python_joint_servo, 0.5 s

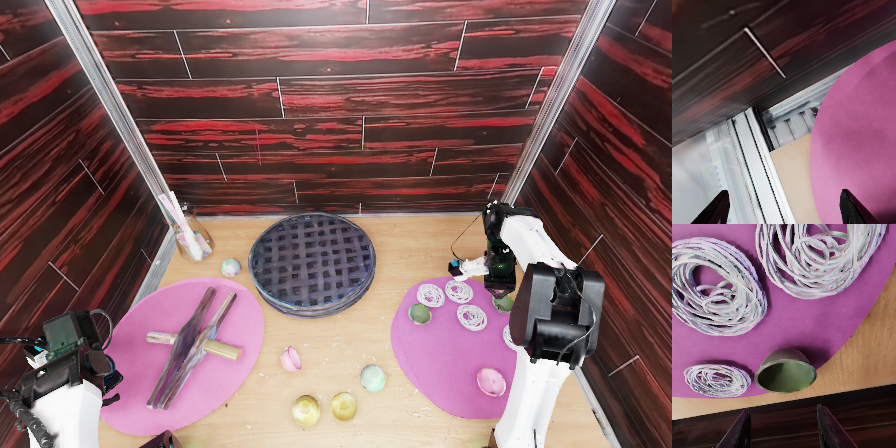R joints -11 120 102 -73 15 -84, 387 -415 91, -6 -26 -96, 96 -28 1, 43. L joints 35 47 44 -61 -32 -18, 98 481 160, 0 65 -76, 87 -37 -31, 70. Camera -75 -27 796, 70 3 -71, 2 -100 -3
right.servo_j([-0.188, 2.100, 1.788, -1.271, 0.263, -1.463])
right.gripper.move(0.043)
left.servo_j([0.611, 0.827, 0.765, -1.063, -0.559, -0.323])
left.gripper.move(0.070)

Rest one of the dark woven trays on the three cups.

right.servo_j([0.211, 1.961, 1.674, -1.232, 0.133, -1.497])
right.gripper.move(0.040)
